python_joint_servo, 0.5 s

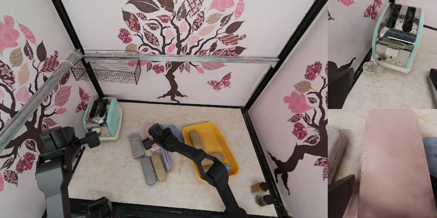R joints 47 130 96 -13 9 9, 417 110 52, 57 39 -73, 57 -82 0, 85. L joints 25 54 73 -57 1 1, 242 411 316, 73 31 -61, 40 -92 0, 86. Camera -43 18 885, 64 4 -77, 6 -100 0
right.servo_j([0.828, 2.273, 1.677, -0.231, 0.155, 0.159])
right.gripper.move(0.085)
left.servo_j([0.429, 0.935, 1.279, -0.998, 0.018, 0.014])
left.gripper.move(0.086)

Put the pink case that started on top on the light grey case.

right.servo_j([0.827, 2.275, 1.677, -0.230, 0.154, 0.162])
right.gripper.move(0.050)
